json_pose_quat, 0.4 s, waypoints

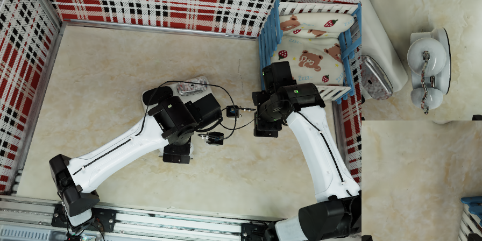R 340 -214 173, 18 4 -98, 98 7 18, 76. L 238 22 198, 12 0 -99, -99 0 -12, 86. Camera 36 7 919, 34 2 -94, 10 -100 2
{"right": {"position": [0.340, -0.214, 0.173], "rotation": [0.053, 0.677, 0.730, 0.077], "gripper": 0.076}, "left": {"position": [0.238, 0.022, 0.198], "rotation": [0.043, -0.706, 0.705, -0.043], "gripper": 0.086}}

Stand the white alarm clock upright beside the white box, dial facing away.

{"done": true}
